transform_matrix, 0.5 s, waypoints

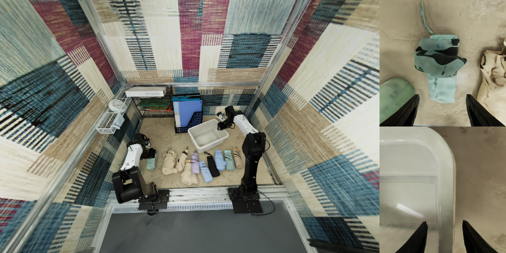R 486 -220 121, 28 23 -93, 43 -90 -10, 50. L 246 366 94, 14 1 -99, 8 -100 0, 67. Camera -112 59 889, 63 -1 -78, -2 -100 -1
right matrix: 0.859 0.427 0.281 0.486 0.371 -0.899 0.234 -0.220 0.352 -0.097 -0.931 0.121; gripper: 0.050
left matrix: 0.986 0.080 0.145 0.246 0.080 -0.997 0.009 0.366 0.145 0.003 -0.989 0.094; gripper: 0.067

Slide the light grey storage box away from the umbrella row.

left matrix: 0.985 0.053 0.162 0.248 0.051 -0.999 0.011 0.363 0.162 -0.002 -0.987 0.035; gripper: 0.068
